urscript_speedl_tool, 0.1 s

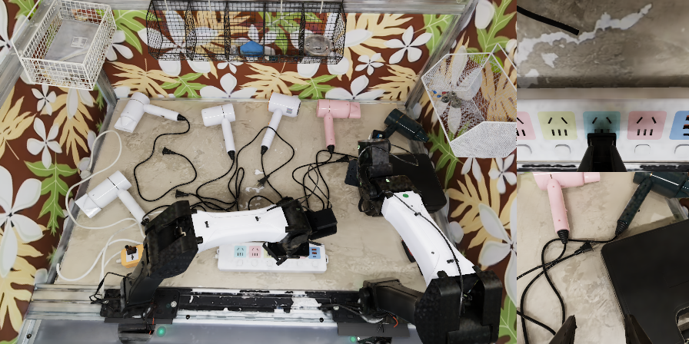R 287 739 449, 18 73 65, 96 0 -27, 41. L 69 833 250, -1 100 5, 100 1 -3, 15. Camera 898, 0 86 52, 100 1 0

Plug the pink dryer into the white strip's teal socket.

speedl(in_tool([0.000, 0.000, 0.000, 0.00, 0.00, 0.00]), a=5) # right
rq_move(142) # right
speedl(in_tool([-0.004, 0.004, 0.032, 0.00, 0.00, 0.00]), a=5) # left
rq_move(255) # left
